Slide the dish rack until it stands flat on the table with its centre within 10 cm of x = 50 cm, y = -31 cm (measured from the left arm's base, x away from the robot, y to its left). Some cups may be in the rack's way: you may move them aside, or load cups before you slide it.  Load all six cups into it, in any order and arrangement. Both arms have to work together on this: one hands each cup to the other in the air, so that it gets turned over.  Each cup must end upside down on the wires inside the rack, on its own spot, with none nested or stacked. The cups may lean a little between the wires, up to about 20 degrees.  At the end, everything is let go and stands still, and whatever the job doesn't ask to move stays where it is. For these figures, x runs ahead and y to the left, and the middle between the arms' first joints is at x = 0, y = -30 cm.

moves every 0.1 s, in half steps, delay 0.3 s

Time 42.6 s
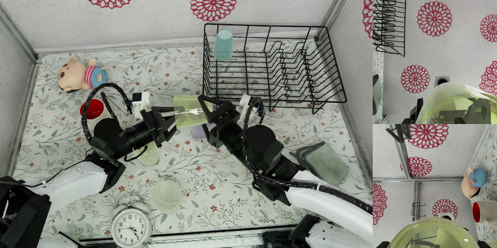C562 R506645341436505577503600496071 L495651339588495548494400501035

R531494510504500498490 L451512489495498510500
R546502531505502488490 L433518488493498522500
R553516547501502476490 L422530492490496531500
R549536561498500464490 L430548496486498541500
R538534566498496460490 L438568498477502547500
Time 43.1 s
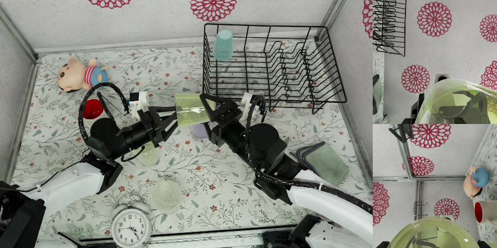C562 R509643342436502577502600499071 L490648339587496550496400499035

R519526547500494468490 L458568500476504539500
R517530549498492466490 L460566500476504539500
R521532553498494462490 L458564498476504539500
R525526558500496464490 L458556500478504535500
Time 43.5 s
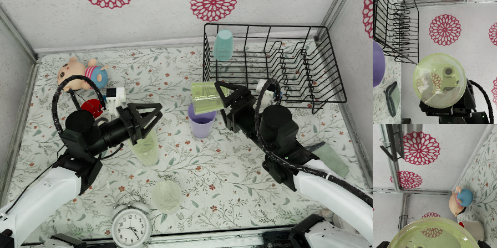C562 R519647354442513580519598498071 L478648341584510554513401500035

R529528562500496462490 L452552499480502537500
R529532562500496460490 L450554497480504539500
R527530558500496464490 L454552495480504535500
R531532560498498462490 L452554495480502535500
